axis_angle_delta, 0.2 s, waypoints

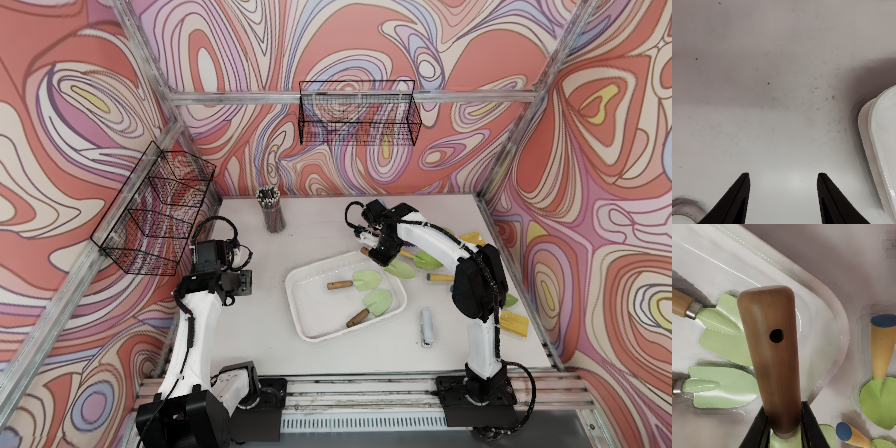R 354 -85 106, 9 0 -100, 75 -66 7, 22. L 257 340 163, 48 2 -88, 4 -100 0, 50. Camera -122 64 892, 63 0 -78, -1 -100 -1

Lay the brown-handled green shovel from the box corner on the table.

right position: -0.1 -9.0 -1.0; rotation: 0.10 0.19 -0.98 19.5; gripper: 0.0
left position: 0.1 0.0 0.1; rotation: 0.23 -0.07 0.97 0.6; gripper: 5.0
